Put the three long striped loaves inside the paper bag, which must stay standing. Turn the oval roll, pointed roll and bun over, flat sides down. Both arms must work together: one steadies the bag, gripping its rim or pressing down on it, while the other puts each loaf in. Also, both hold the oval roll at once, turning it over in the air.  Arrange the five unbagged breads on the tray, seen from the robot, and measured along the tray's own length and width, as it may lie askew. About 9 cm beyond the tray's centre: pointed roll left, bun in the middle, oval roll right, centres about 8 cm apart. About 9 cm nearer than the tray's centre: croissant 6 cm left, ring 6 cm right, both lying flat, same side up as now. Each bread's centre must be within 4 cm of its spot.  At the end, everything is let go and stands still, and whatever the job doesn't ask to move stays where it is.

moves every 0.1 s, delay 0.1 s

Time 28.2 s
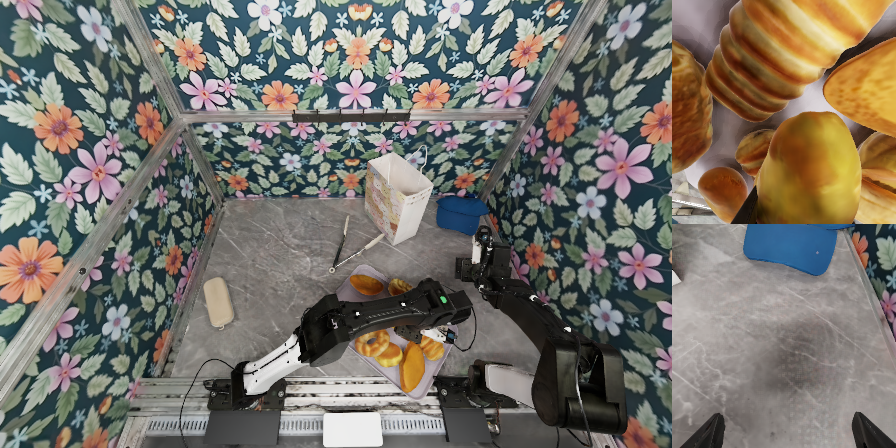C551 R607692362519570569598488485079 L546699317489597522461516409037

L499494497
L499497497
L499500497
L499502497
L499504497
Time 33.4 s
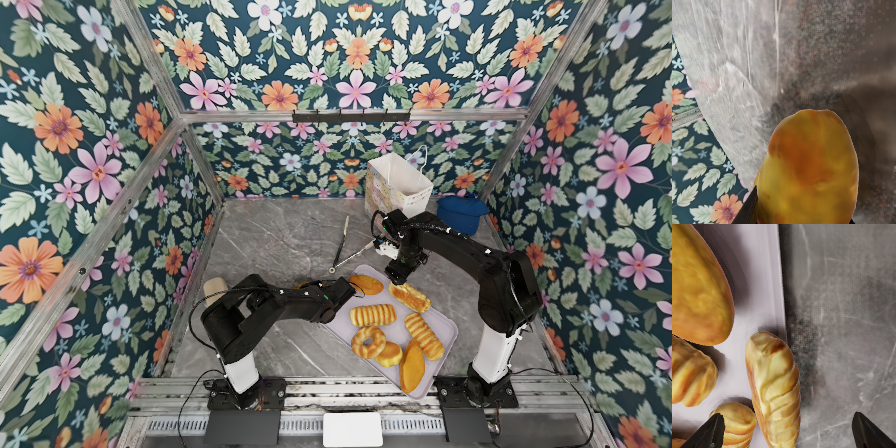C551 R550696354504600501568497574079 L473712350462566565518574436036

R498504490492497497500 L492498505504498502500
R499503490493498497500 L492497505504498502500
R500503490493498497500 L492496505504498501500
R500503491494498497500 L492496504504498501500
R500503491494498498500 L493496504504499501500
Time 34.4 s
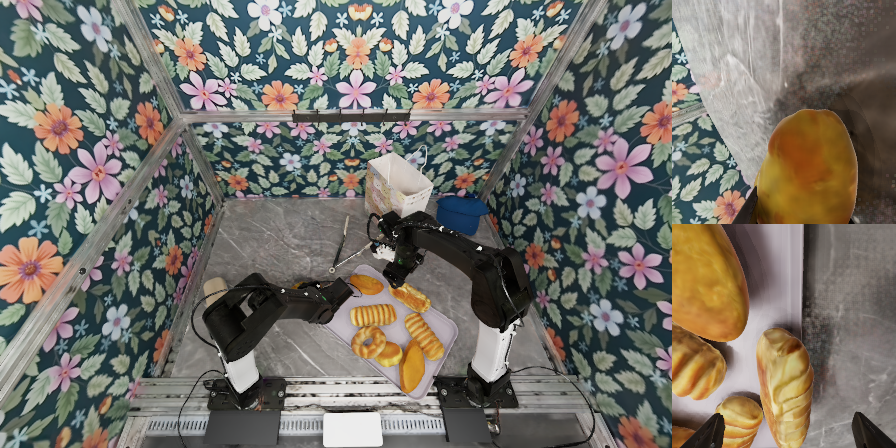C551 R550698352506600495565500576079 L470713351460563567517577438036

L501497501
L501498500
L501498500
hold
hold
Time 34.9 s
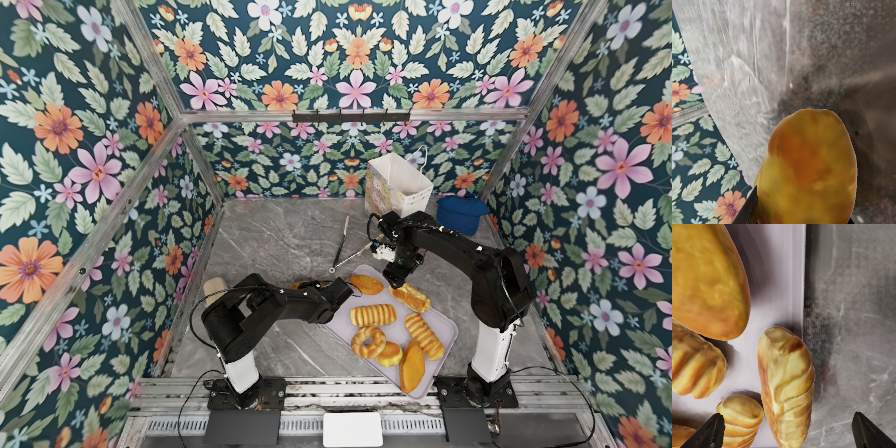C551 R550698352506600494565500576079 L471712351461563567517577439036

hold
hold
R499515501 L500501499500500500518
R498530500499500500500 L500500500500500500518
R499544498498500500500 L500500500500500500511
R499540497
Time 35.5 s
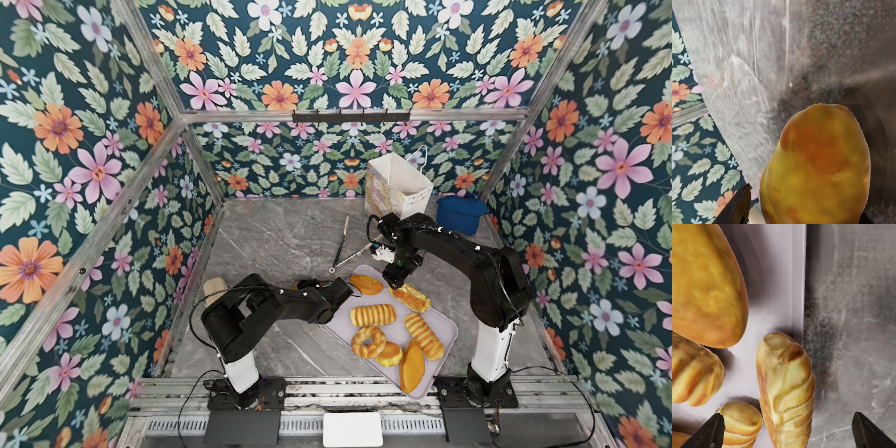C551 R550703351507600493565501576079 L471712351461563567517577439053

R499534498
R498528501
R498520500501500502495
R499514499500500501495
R499508499500500501494
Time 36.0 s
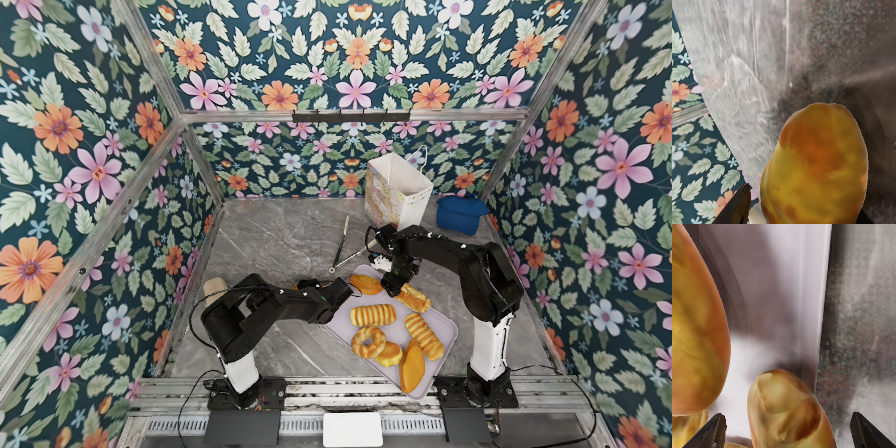C551 R549713351506600492565502576075 L471712351461563567517577439053

R501505498500500500494
R502505497499500500494
R503505496499500499494
R502505496499500499494
R502503497499500499494
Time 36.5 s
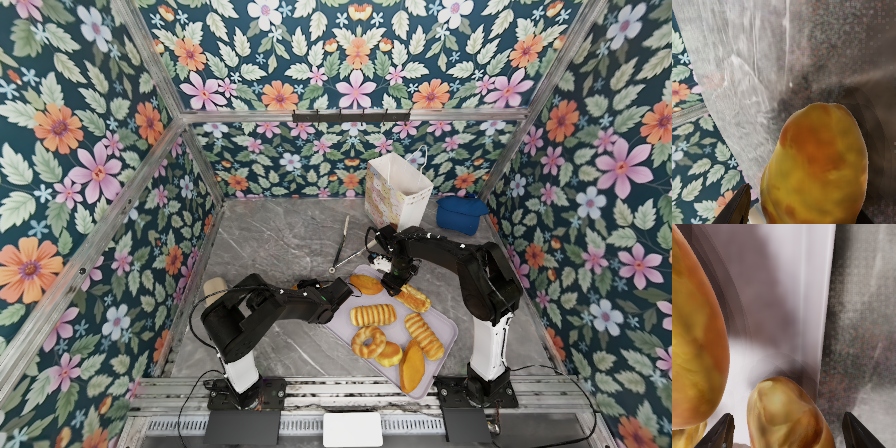C551 R549714351505600493565502576065 L471712351461563567517577439053

R501501499500500500494
R500501500500500500494
R500501499500500500494
R500500500500500500494
R500500500500500500494
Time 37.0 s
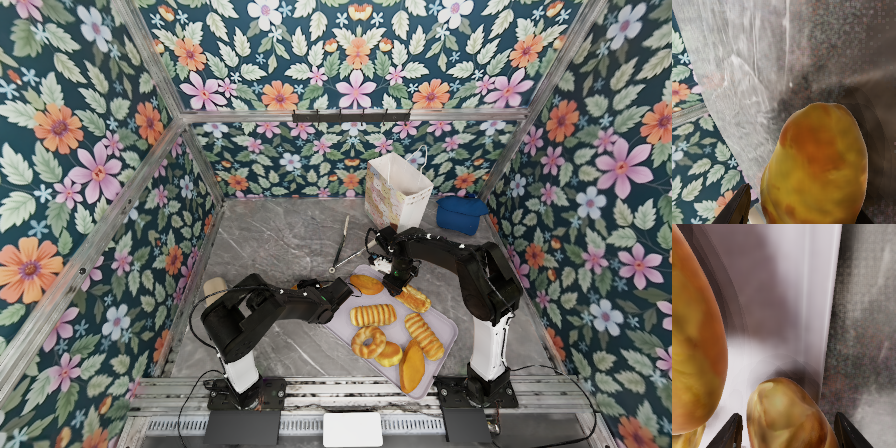C551 R549714351505600493565502576054 L471712351461563567517577439053

R500500500500500500494
R500499500500500500494
R500500500500500500494
R500500500500500500494
R500500500500500500494
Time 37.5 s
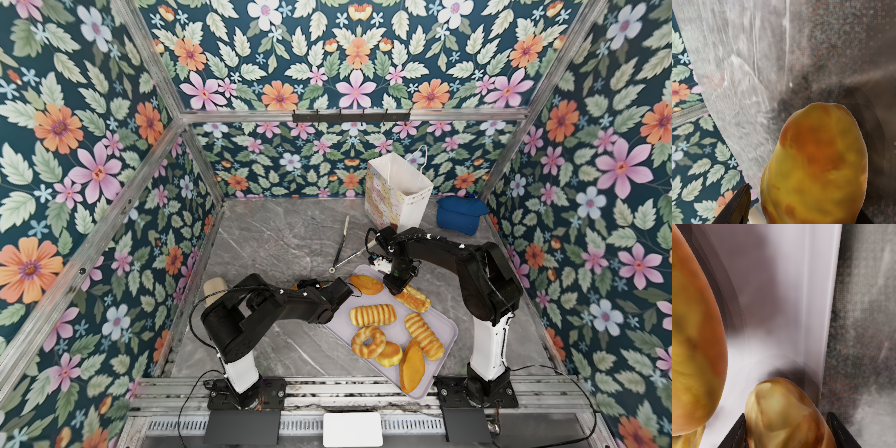C551 R549714351505600493565502576044 L471712351461563567517577439053

R500499500500500500494
R500499500500500500494
R500500500500500500494
R500500501500500500495
R500500500500500500495
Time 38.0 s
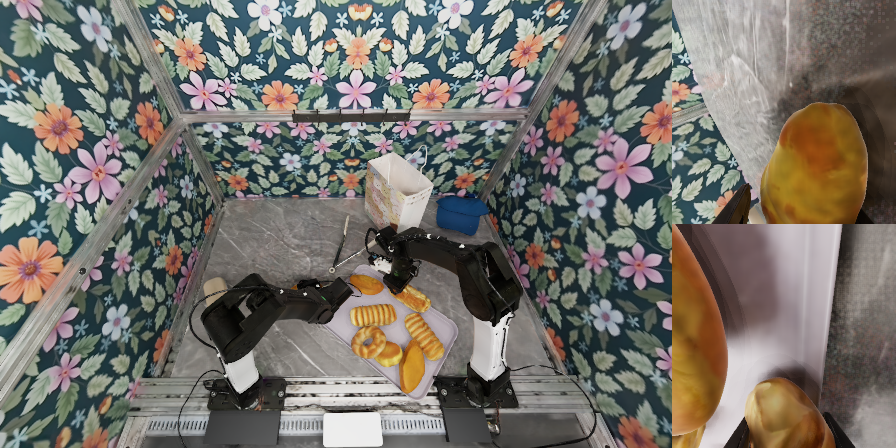C551 R549714351505600493565502576041 L471712351461563567517577439053

R499476501500500500507 L511487483
R499451502 L521474465
R499453502 L519475468
R500464501 L507484479
R504480494 L490498490498495503500
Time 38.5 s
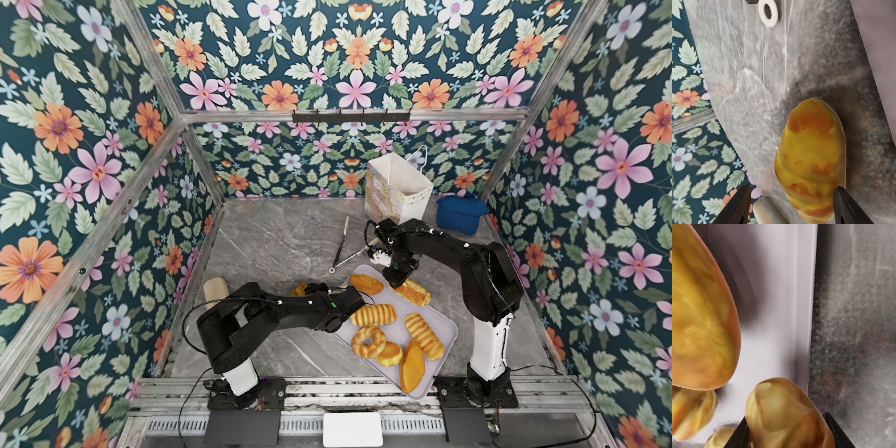C551 R548706353505600493565502576041 L479705344465562570518578440053

R504487494 L487503494498495504500
R502488497 L492502497498497503500
R501488499 L494502498499497502500
R500488500 L496502499
R499490502 L499502500
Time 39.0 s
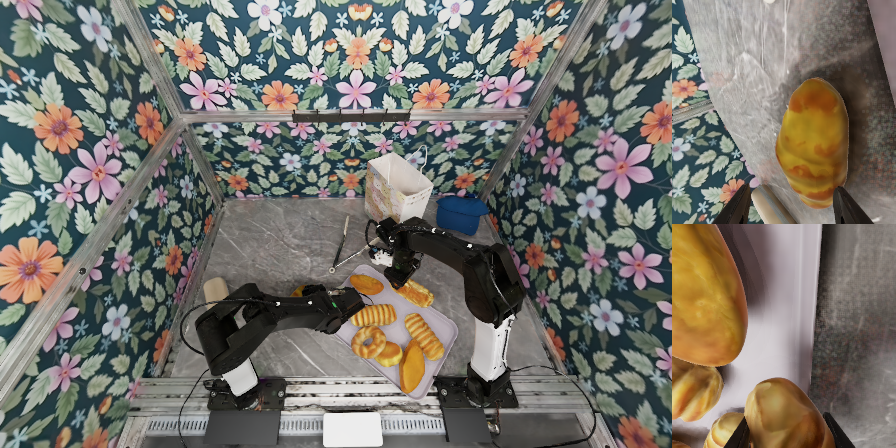C551 R549704351506599491565503576041 L476705343461562568518577439053

R498493502 L500502500
R499498502
R499500501
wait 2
R502491506504500503500 L507494505498498492500
R505481512508501506500 L514488511497495485500
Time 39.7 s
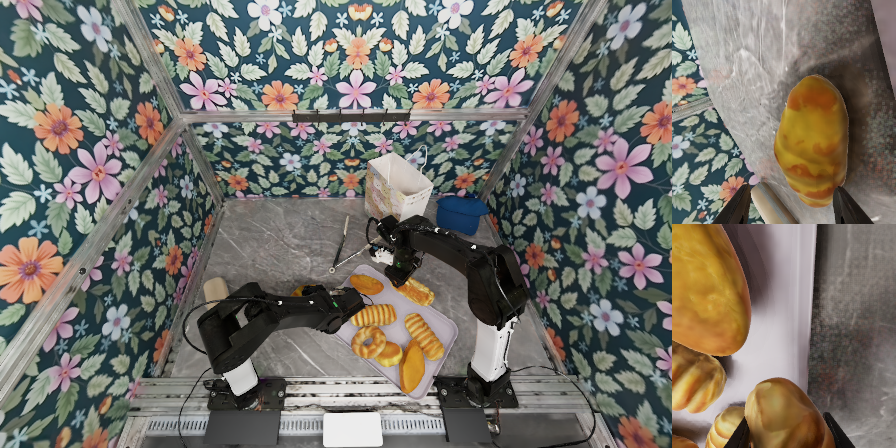C551 R549702351505600493565502576041 L476705343460562567518577439053

R508471517511502510500 L521483514496493478495
R509468520512503511500 L525482513494492474495
R511471521512503511500 L526483509493493472494
R508474521512502511500 L527483508492493471500
R506474522512502511500 L527483507492493471495
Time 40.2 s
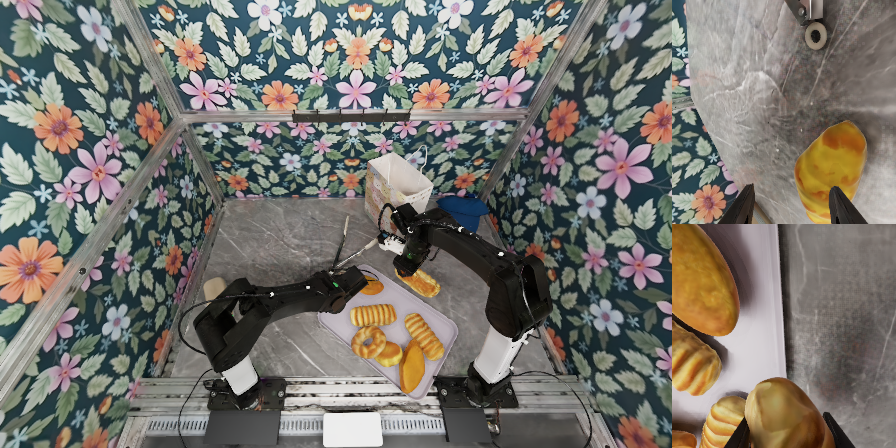C551 R553689356494600506567500574041 L483698351470573561544568441046

R506472523513502512500 L529482507492493470500
R505470524513502512500 L530481507492494470495
R504468525515502513500 L530480508493494469500
R504466527515502513500 L531479508493494469495
R504465528516502513500 L532479508493494469500
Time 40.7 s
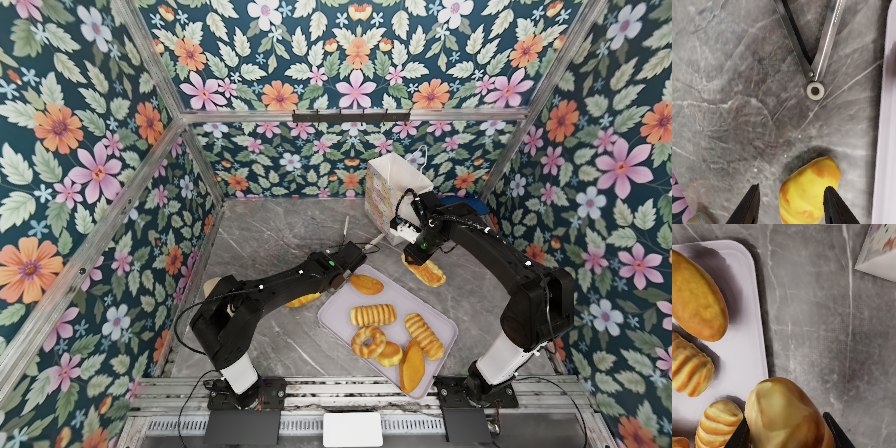C551 R557678362482596520570499571041 L490691357487583554570546445040

R504464529516502513500 L533478509493494469495
R503464529517502514500 L534478509493494469500
R503463529517501514500 L534480509493494469495
R503461530518501514500 L535481509493495469500
R503459531518501514500 L536482510493495469495
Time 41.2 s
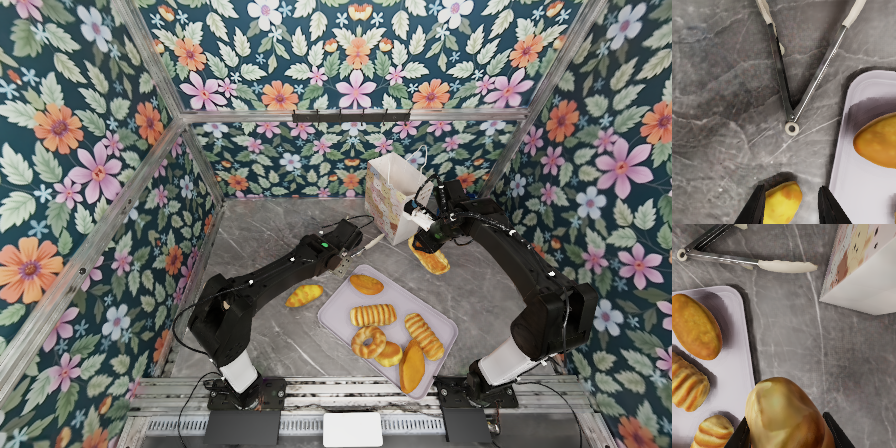C551 R561667368470589534573499568041 L498682363509586550587518454033

R503458531519501514500 L537480512493495469500
R503457531519501514500 L539476514495495468495
R503456531519501514500 L540473515496495467500
R503454531520502514500 L540472515496495467495
R504453531520502514500 L541470517497495467500
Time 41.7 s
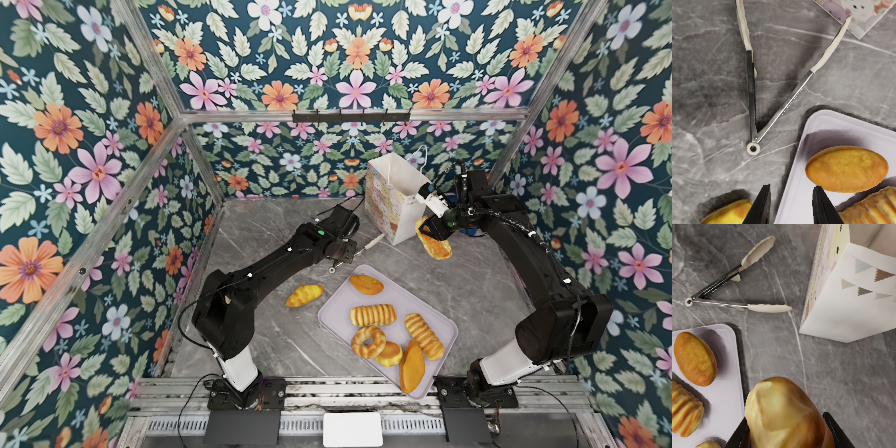C551 R564656376460579547576499565040 L506677368528584546593487466026

R505452530520502514500 L541469518498495466495
R505451531520502515500 L541467518498495466500
R505450531520502515500 L540465518498495466495
R505449530521502515500 L541462519499495466500
R506447529521502515500 L540461519500496466495
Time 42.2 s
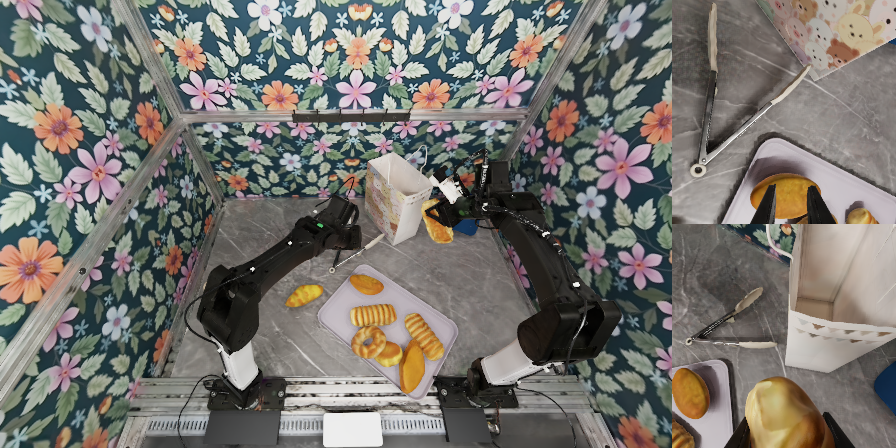C551 R567645383452565560578500563040 L515671374546575547588457482019

R506446529521503515500 L540460519501496466500
R506445529521503515500 L539458519501496466495
R506444530522502514500 L539456520501496465500
R506444531522502514500 L539453520502496465495
R507445532522502514500 L538452520502496465500
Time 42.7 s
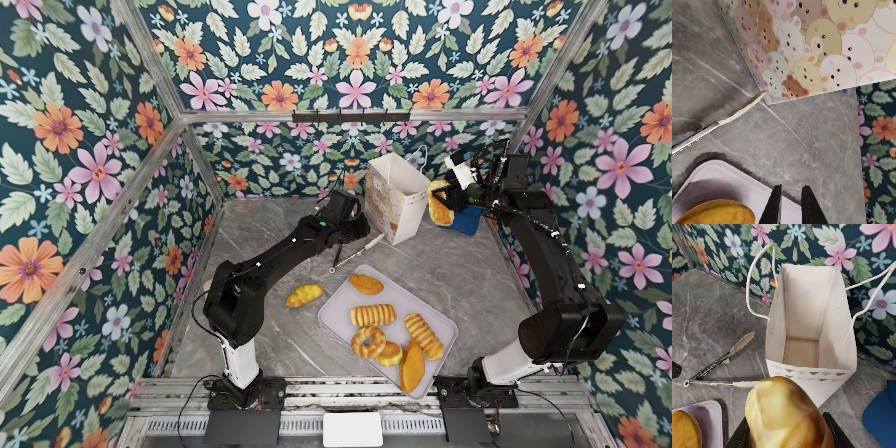C551 R570631390447547571581501559040 L524665381561561551572431497012

R502451538520502513500 L537451519503496466500
R498458544518502512500 L537450518503496466500
R494465550515502511500 L537448517504496466500
R492469551514502510500 L537447516504496465500
R485474550512501507500 L539446515505496466495
